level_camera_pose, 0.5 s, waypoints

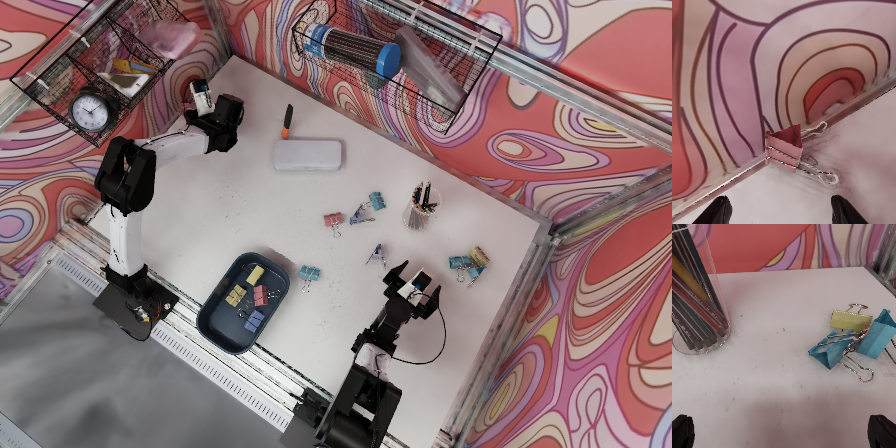R 214 965 164, 60 34 72, 77 -1 -64, 94. L -412 960 650, -65 37 66, 76 38 54, 52. Camera 1037, 0 95 30, 100 0 0
R553741291560534572577499436094 L397740412435537566576538554052

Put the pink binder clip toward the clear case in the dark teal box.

L390745419433537565574538555052
